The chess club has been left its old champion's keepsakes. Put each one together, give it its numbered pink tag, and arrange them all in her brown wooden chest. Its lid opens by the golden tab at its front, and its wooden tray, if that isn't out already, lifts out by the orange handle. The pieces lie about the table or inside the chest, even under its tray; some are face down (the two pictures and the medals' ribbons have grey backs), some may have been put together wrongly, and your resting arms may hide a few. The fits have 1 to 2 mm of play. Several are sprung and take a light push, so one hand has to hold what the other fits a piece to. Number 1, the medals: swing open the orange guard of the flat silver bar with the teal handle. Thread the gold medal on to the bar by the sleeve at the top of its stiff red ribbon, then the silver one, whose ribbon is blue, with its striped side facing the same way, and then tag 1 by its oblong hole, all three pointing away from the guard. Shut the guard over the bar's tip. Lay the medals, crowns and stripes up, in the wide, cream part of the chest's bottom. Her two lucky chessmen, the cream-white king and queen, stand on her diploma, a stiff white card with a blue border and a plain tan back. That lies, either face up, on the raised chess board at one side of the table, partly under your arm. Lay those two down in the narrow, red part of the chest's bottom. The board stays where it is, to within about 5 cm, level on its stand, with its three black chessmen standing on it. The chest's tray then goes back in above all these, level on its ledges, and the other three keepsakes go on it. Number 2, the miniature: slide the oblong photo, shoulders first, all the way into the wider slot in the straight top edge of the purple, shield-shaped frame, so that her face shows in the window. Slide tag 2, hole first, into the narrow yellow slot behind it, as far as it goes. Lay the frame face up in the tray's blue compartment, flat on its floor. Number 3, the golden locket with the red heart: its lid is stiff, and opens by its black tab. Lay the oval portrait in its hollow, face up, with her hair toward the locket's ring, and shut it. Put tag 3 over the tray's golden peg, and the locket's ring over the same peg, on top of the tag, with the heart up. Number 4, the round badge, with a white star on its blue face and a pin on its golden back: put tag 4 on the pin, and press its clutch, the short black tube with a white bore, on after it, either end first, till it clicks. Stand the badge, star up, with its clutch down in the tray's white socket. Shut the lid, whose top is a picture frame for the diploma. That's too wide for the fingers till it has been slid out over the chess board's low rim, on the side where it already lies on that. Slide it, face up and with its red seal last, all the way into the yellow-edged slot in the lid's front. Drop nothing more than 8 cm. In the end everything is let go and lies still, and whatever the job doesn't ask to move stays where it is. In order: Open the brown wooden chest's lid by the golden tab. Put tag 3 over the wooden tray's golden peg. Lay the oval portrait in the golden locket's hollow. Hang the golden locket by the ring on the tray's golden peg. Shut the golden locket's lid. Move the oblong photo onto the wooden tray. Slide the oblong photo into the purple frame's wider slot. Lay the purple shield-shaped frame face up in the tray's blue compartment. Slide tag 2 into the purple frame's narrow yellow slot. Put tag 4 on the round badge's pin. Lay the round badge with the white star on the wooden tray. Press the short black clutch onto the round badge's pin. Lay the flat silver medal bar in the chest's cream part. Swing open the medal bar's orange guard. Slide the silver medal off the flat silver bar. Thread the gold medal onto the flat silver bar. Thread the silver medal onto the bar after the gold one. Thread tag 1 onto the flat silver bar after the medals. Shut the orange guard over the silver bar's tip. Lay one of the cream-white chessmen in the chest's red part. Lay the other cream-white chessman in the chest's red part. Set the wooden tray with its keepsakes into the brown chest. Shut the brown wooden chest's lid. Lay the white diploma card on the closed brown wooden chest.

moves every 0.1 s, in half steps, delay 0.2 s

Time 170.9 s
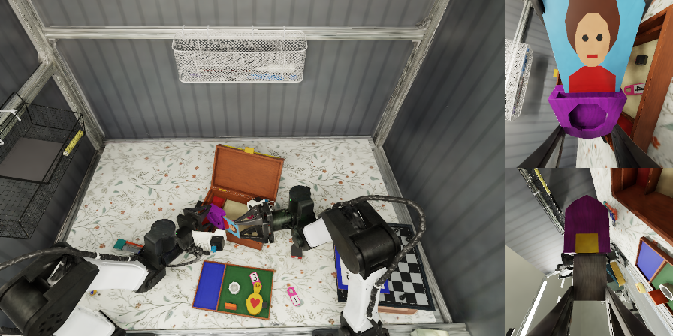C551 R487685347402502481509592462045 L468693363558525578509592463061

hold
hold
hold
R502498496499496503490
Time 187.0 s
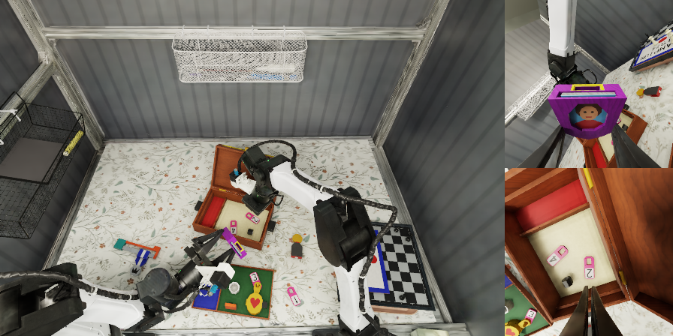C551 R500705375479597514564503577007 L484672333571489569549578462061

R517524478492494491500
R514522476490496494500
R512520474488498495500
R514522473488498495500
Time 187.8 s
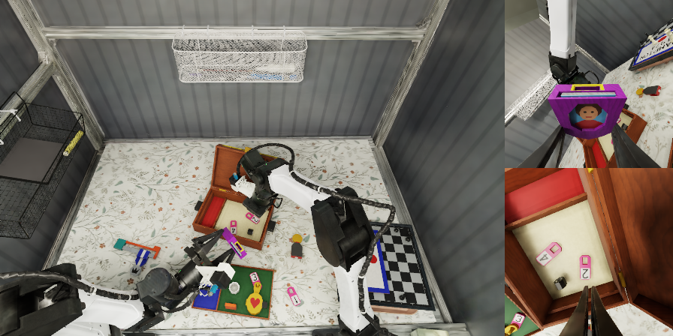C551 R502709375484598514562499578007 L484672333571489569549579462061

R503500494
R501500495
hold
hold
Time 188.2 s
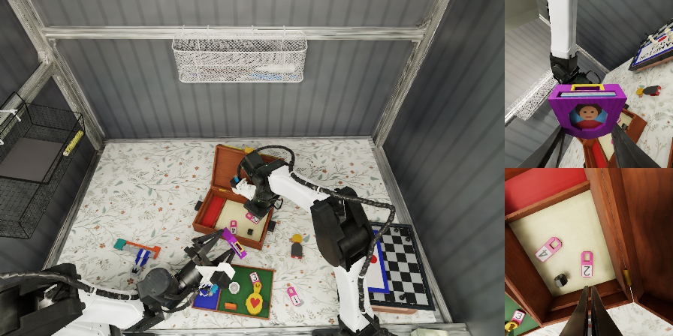C551 R502709373485598512562500579007 L484672333571489569549579462061

hold
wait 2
R500498500500500500534
R499498503500500500534
R499498503500500500518
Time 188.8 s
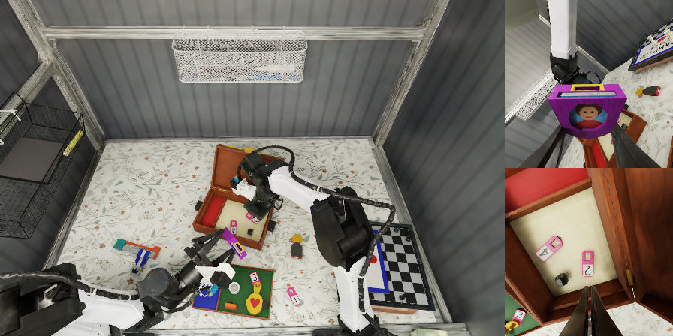C551 R502709373485598512562500579022 L484672333571489569549579462061

hold
R499496503
R499496503
R495514503
R492528502501500502500
R492530502
R491538501
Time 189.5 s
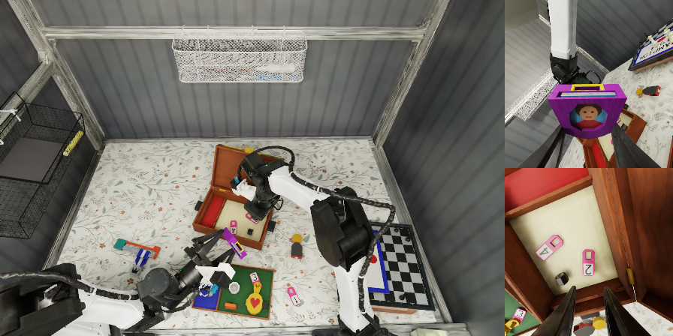C551 R502710373485598511562500579040 L484672333572489569549579462061

R489536502
R488534503501498502500
R489526502
R491524501
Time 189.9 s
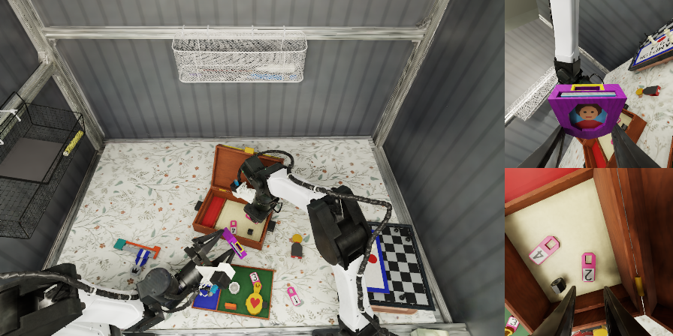C551 R502714373485598511561501579040 L484672333572489569549579462061

R493524500
R493524500
R493528500
R493528500
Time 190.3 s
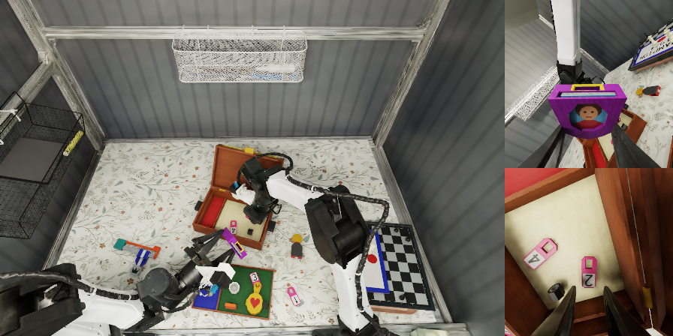C551 R502717373485598511561501579040 L484672333572489569549579462061

R493524500
R493518500
R493514500
R494512497
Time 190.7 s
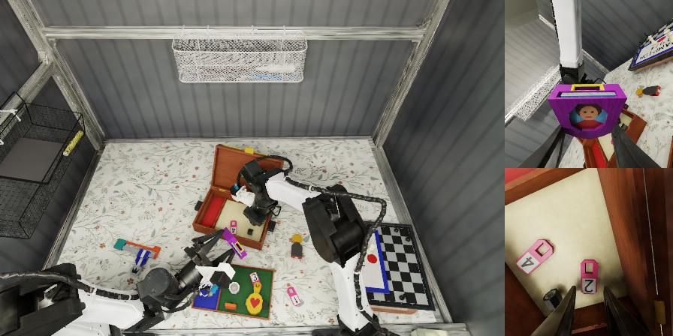C551 R502719373485598511561501579040 L484672333572489569549579462061

R495512496
R495510496
R496510498
R496508498
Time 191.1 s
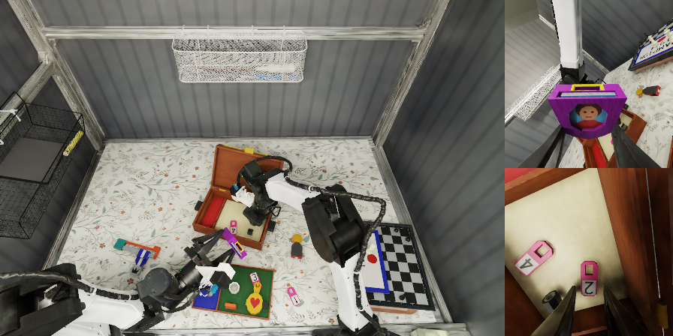C551 R501719373484598511561501579040 L484672333572489569549579462061

R497506499
R499504498
R500504500
R499504498500500500461
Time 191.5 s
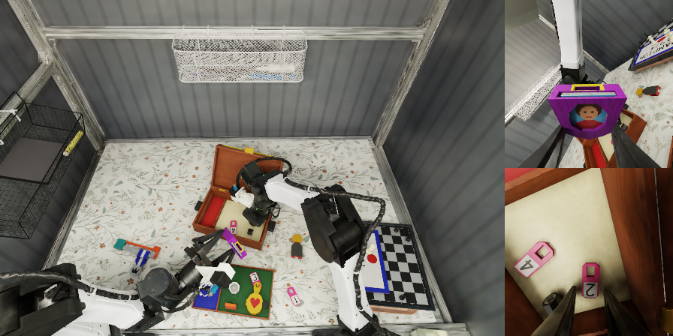C551 R501720373484598511561501579040 L484672333572489569549579462061

R499504498500500500460
R501504497498500501481
R503504498498500501481
R503504498497500499481
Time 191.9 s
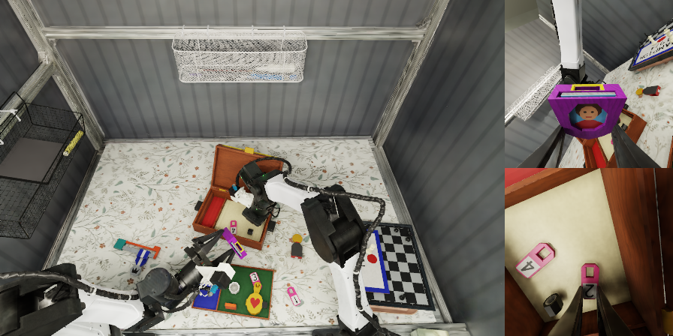C551 R500720373484598511561501579021 L484672333571489569549579462061

R503504498
R503504498
R503504498
R503504498
R503504498
R503504498
R503504498
R503504498
R503488498
R503472498 L499498498
R503442489495504503490
R502414480492508510490
R500412484494508510490
R497390479494514517490 L502506499
R495374475493518523490 L502506499
R495366468490520527490 L500506500
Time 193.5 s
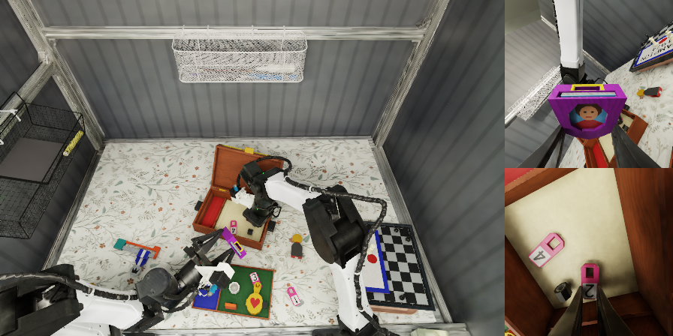C551 R501716368483598504563508578021 L484671333571488569549578462061

R494362462487522529490 L501506502
R498364457484524528490 L501504502
R501374458481524527490 L502504499
R500374453479526527490
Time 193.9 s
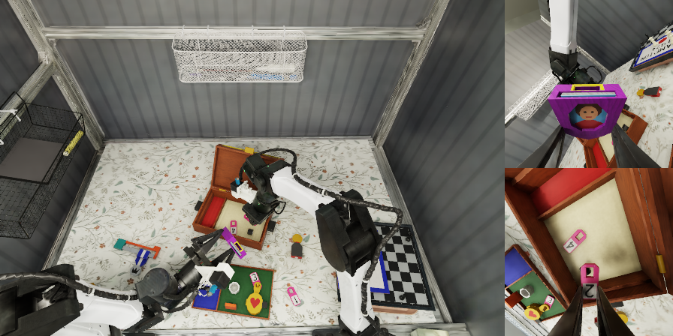C551 R499703363473596499567520571021 L484672333571489569549578462061

R500374449477526528490
R501382451480524526490
R501380446479524527490
R500378442475524529490
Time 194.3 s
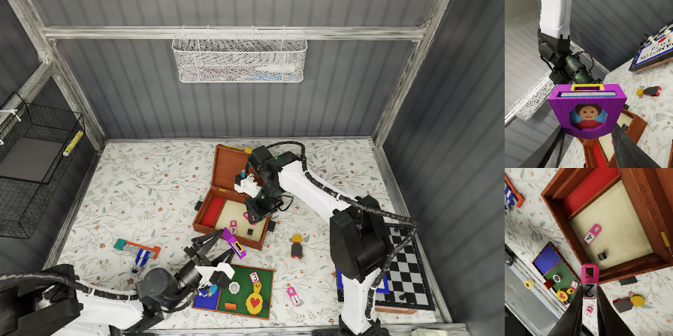C551 R498691356463592491572535560021 L484672333571489569549578462061

R501390451478522525490
R501388446474522527490
R501388439471524526490
R502402448477520523490
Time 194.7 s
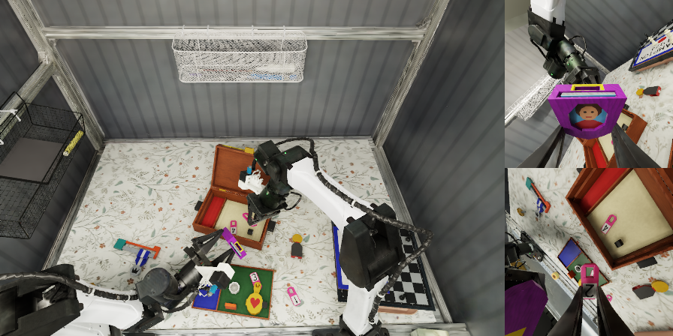C551 R498681349453587483574549547021 L484672333571489569549579462061

R500398442473522525490
R500396437470524527490
R501396427464526530490
R501400420460526531490
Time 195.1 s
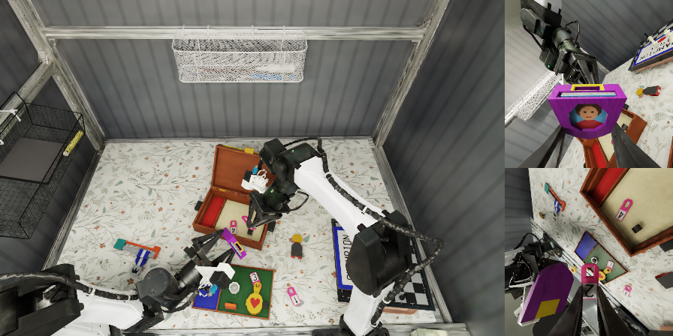C551 R497672342444580476573561531021 L484672333571489569549579462061

R503412415455524529490
R501422416452522529490
R499432417449522528490
R500436418449522528490
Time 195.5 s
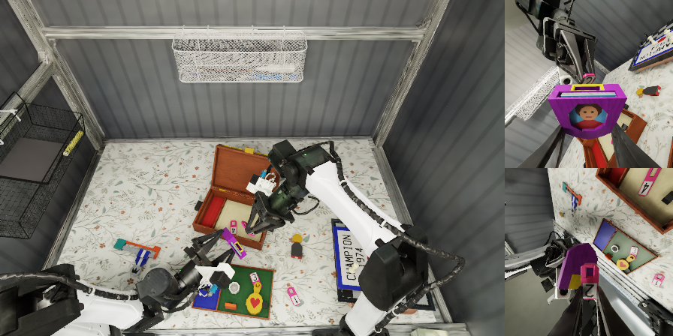C551 R496663331433567469568573510021 L484672333571489569549579462061

R499438419449520528490
R496438423452518529490
R495442429455516529490
R495446436458514527490
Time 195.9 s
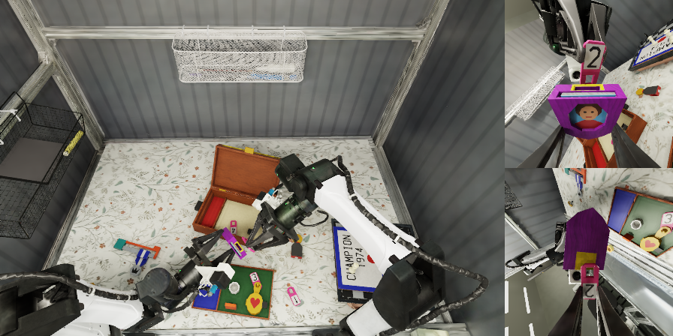C551 R497660320424552460562577482021 L484672333571489569549579462061

R494448447468510524490
R489458474480506521490
R489466497491504517490
R490476506496502514490
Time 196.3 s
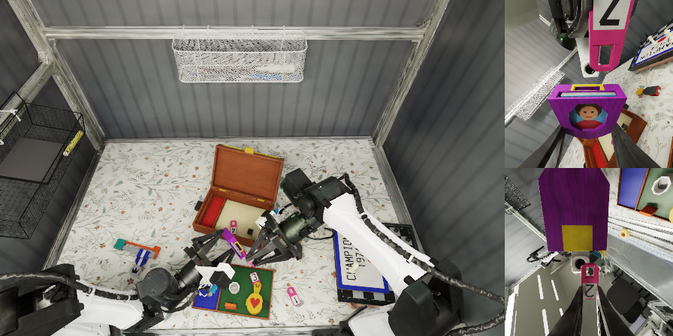C551 R496658312418539457555575464021 L484672333571489569549579462061

R491482508500502512490
R492486510499500510490
R492488510501500509490
R493488511501500509490
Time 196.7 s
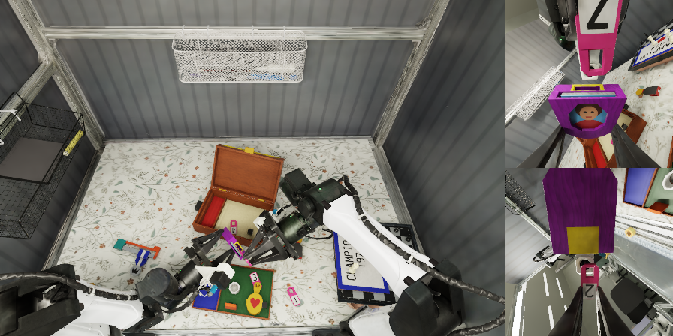C551 R494658314417536458553576462021 L484672333571489569549579462061

R495484508503500510490
R498480504503500510490
R500478500501500509490
R499478498501500509490
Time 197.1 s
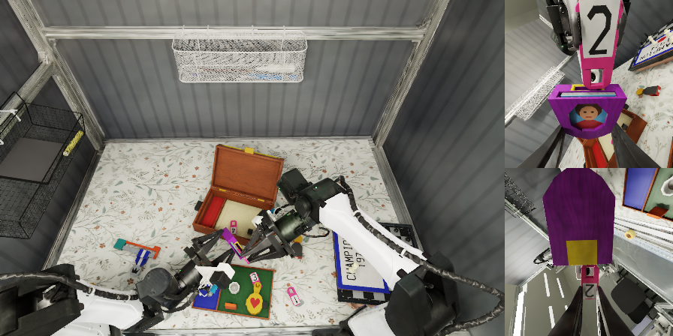C551 R493659315417536458553576462021 L484672333571489569549579462061

R501476497501500509490
R501476497501500509490
R501478497502500508490
R501482497501500506490
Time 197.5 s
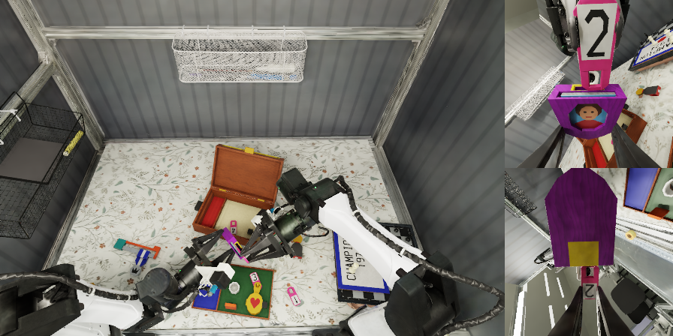C551 R493659315417535457552576461021 L484672333571489569549579462061

R501484497
R502486499
R502488499
R502492499
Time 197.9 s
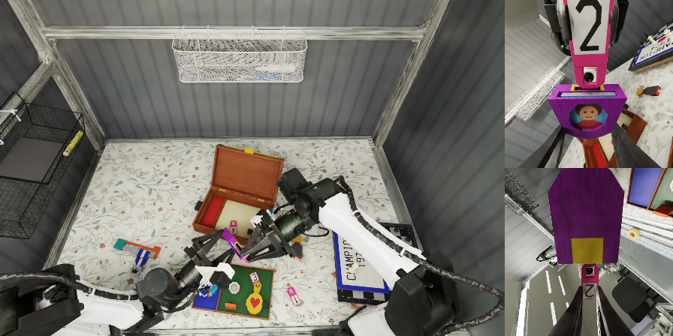C551 R493658315416533457550577461021 L484672333571489569549579462061

R502496499
hold
hold
hold
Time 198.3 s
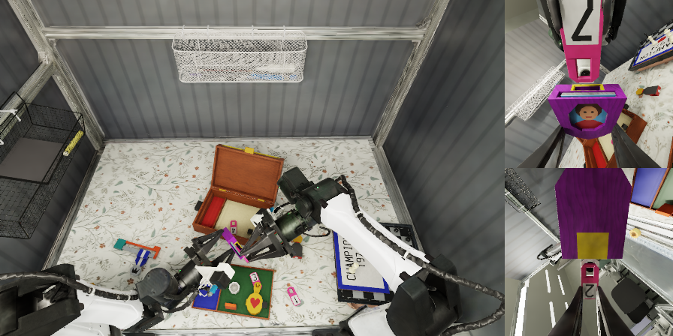C551 R493657315416533457550578462021 L484672333571489569549579462061

hold
R503504505502498503490
R508506509503498505490
R504508511503498505490
R498514513
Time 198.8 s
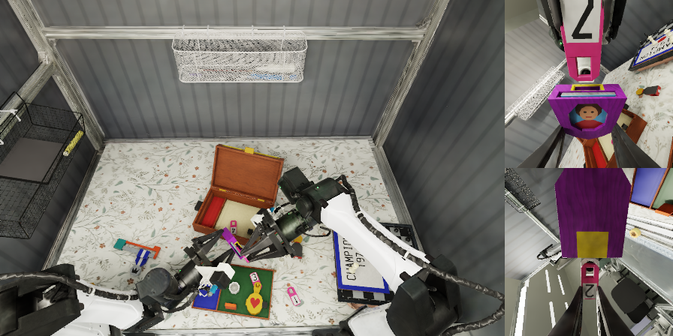C551 R494656315415532458549579463021 L484672333571489569549579462061

R495514508
R495512508
R496510505
R496508505
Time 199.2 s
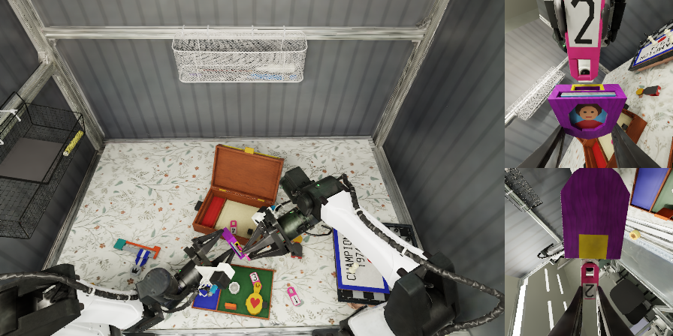C551 R494657316415532458548580464021 L484672333571489569549579462061

R496510505
R496510505
R498508504
R498506504
hold
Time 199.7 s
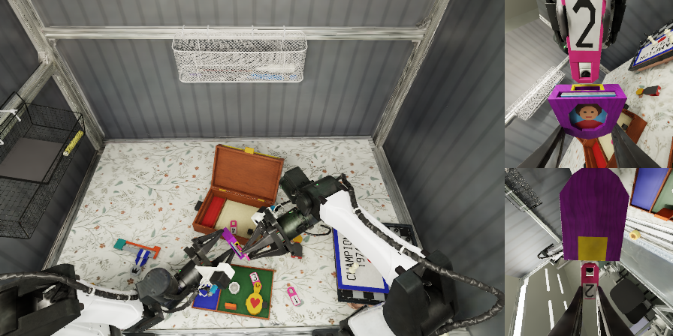C551 R494657316415531457548580463021 L484672333571489569549579462061

hold
hold
hold
hold
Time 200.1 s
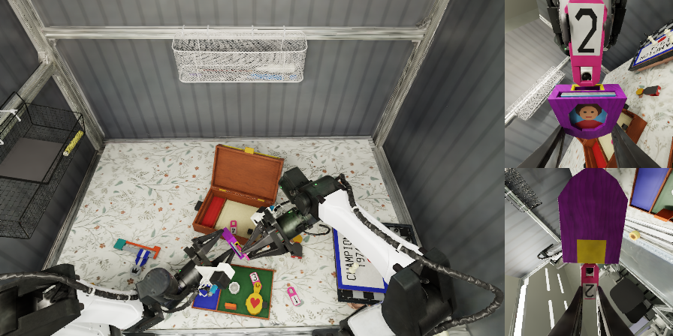C551 R494658317415531457548580464021 L484672333571489569549579462061

R499504503501500497490
R499506505500502496490
R498506508
R496508509 L500498500502500499490
R495512512 L502496499
R495514515501502495490 L502492496502502496490
R496514516503502494490 L502486496503504494490
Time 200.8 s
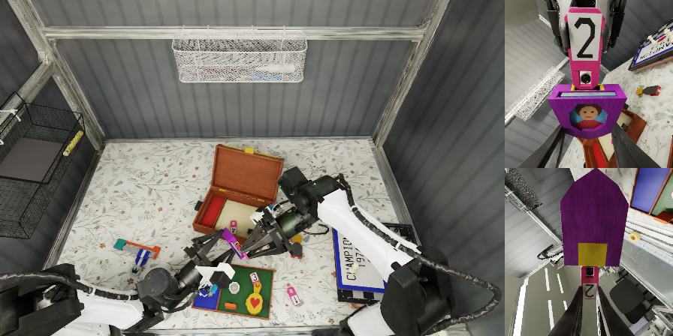C551 R493659318415531457548580464021 L484673333572490569548579462061

R496516516505502492490 L503482494505504492490
R494516517505502492490 L504478491506506490490
R493520520505502492490 L506478490506508490490
R493522523505502492490 L506476487506508490490
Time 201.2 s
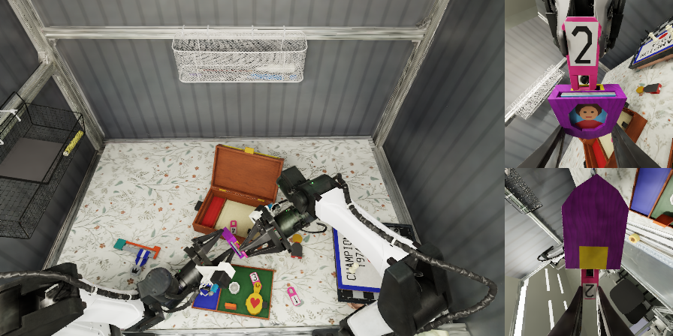C551 R492659319415531457548580464021 L483673334570490571549579463061

R493522523506502494490 L508476486507510491490
R491524524508502493490 L509472483506512490490
R492524526508502493490 L512472481506512490490
R490524527508502493490 L514470480506514490490
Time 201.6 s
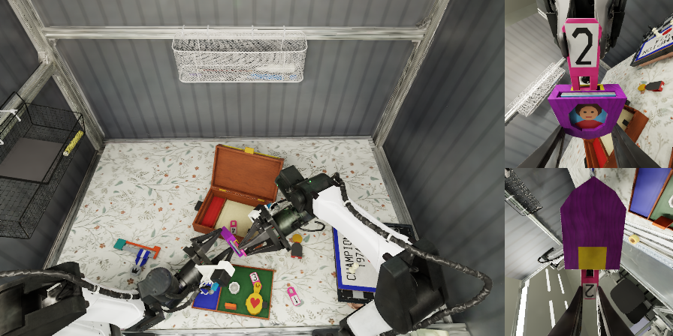C551 R492661320415531457548579463021 L482674335569491572549579463061

R492520521506502494490 L513476483505512492490
R493516516505502497490 L513480483503510494490
R494512513503502498490 L512482486504510495490
R495512512 L512482486504510495490
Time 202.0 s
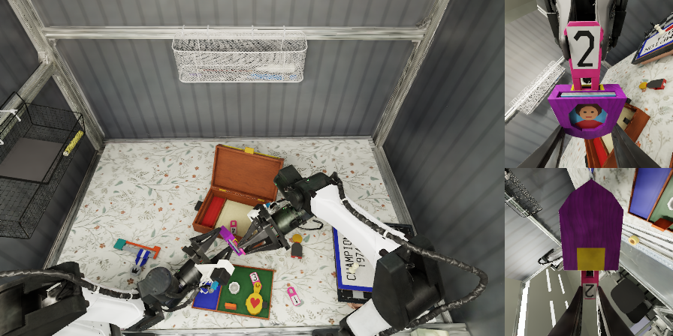C551 R491661321415531457548579462021 L482675336568492573549579464061

R495512512 L513482483504510495490
R495512512 L513482483504510495490
R495512512 L513482483504510495490
R495512512 L513482483504510495490
R496510509 L514484485504510495490
R499506503 L510490489502508496490
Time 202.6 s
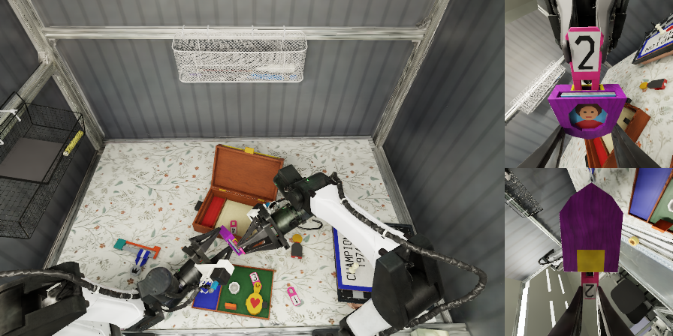C551 R491662322415531457548579463021 L482674335568490572550579464061

L506494494
R503504498 L505496497
R503502498 L503496498
R503504498 L503496498
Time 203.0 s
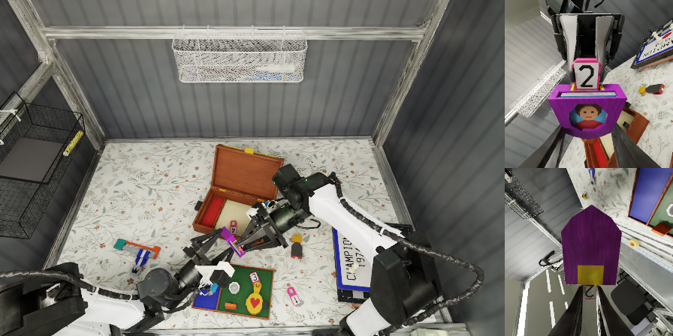C551 R490662323415531457548579462021 L483673334569489571550579463061

R503504498 L503496498
R503502498 L503496498
L503496498
L503496498
L502496499
L502496499
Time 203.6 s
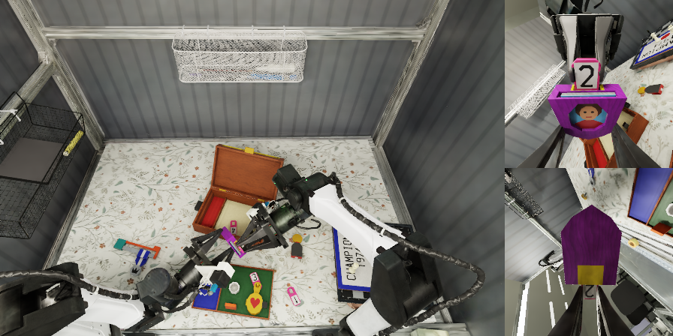C551 R491662323415532458548579462021 L483673334570489570549579463061

hold
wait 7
R498502501500500500514
R500502500500500500514
R500502500500500500512
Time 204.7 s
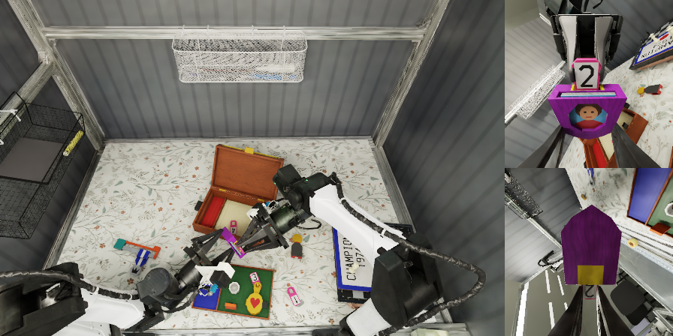C551 R491662322415532458549579463021 L483673334571489570549579463061

L495494503
L495494503
L495494503
R511494503 L495494503
R522490506 L495494503
R531484509 L495496503
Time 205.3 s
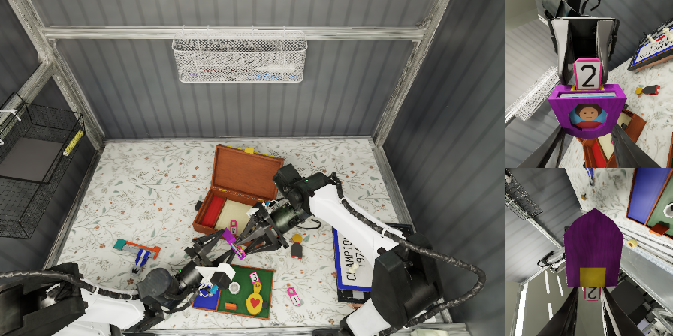C551 R491663323415533458549579464033 L484673333572490569548579462061

R533476508 L494500506
R521474497492496502500 L490522499488488507490
R512476488490496503500 L487538489477482512490
R502478485489496502500 L483550475464476514490
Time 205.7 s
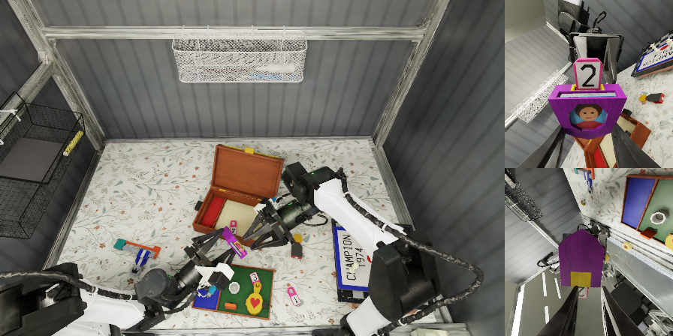C551 R496663326415536460549580466033 L484669332572484567552577463061

R498480489489498502500 L476568472455468518490
R498480492490500503500 L472586477447462524490
R497480495489500504500 L467596480446458530490
R497482495489500504500 L460600484446454534490
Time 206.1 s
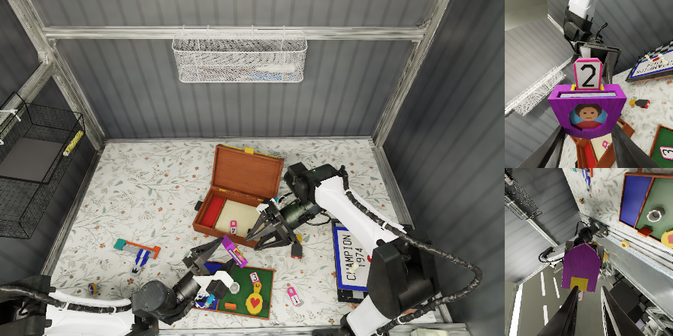C551 R497662325416536459551579466033 L485667322570491571557567452061

R495484496491500505500 L455602483447454536490
R495488496494500506500 L450604483450454537490
R496490498496500505500 L443604483451454538490
R497492499 L437600484455456538490
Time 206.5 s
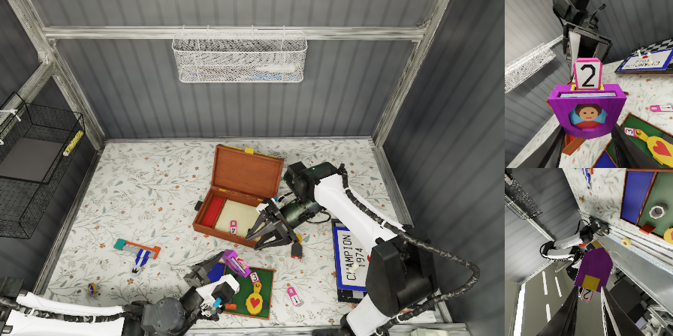C551 R497661325416534458550579464033 L486672316561514578562553442061

R498496501 L434598486456456540490
L427596487459458541490
L422590490461458540490
L419582490462460539490
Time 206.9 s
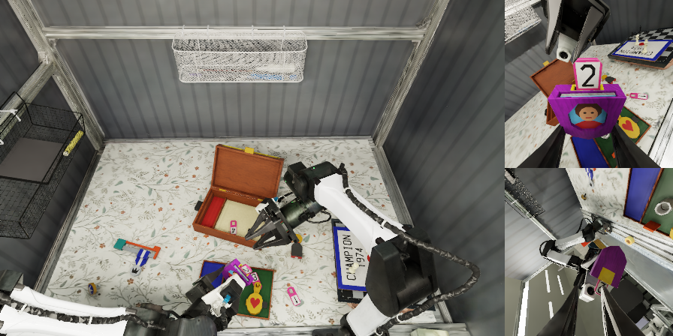C551 R496660324415532458549579463033 L486679310549539578568538438061

L419576490461464537490
L423570492461466537490
L423566495461468537490
L426564497460470538490
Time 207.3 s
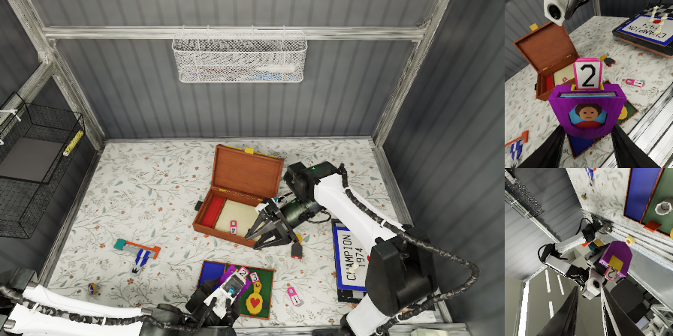C551 R496660324415532458549579463033 L483686306537559572576525440061

L424562501460470538490
L423562504460470538490
L425560503458472539490
L426560504458474539490
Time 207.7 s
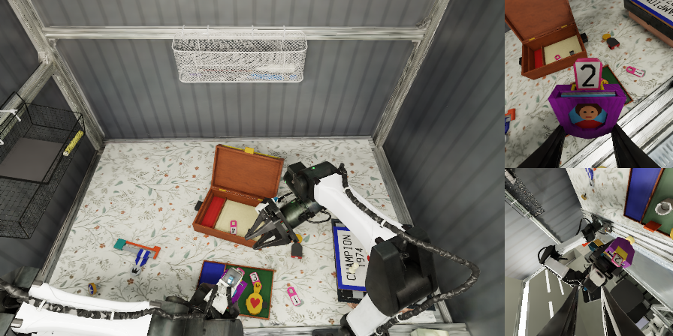C551 R496660324415532458549579463033 L481692305527576559583512446061

L427558506455476538490
L427556506455478538490
L426556504452478537490
L427556502452478537490
